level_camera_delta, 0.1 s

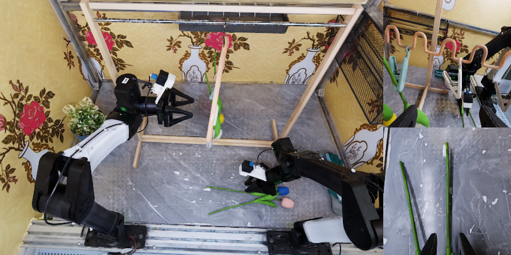R 200 790 279, -66 75 -6, 12 19 97, 24. L -13 514 427, 100 1 -6, -6 -22 -97, 67. Camera 836, -1 82 57, 100 1 0

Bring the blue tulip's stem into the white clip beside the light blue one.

R498498499499500502500 L500500500500500500501
